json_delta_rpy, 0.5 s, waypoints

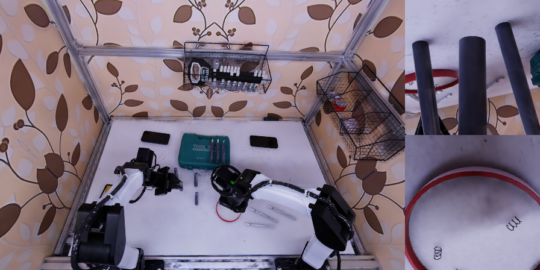R 216 -47 59, 7 6 -100, -42 -90 -9, 3. L 281 159 115, 12 -73 -67, 98 -2 21, 13. Camera -107 92 909, 63 -3 -77, -2 -100 3

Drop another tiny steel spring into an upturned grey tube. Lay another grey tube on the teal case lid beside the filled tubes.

{"right": {"position": {"x": 24.2, "y": 9.1, "z": 50.2}, "rotation": {"roll": 8.4, "pitch": -14.5, "yaw": 9.8}, "grip": 0.00}, "left": {"position": {"x": 10.1, "y": -18.9, "z": 35.1}, "rotation": {"roll": 7.9, "pitch": -26.0, "yaw": -11.3}, "grip": 0.01}}
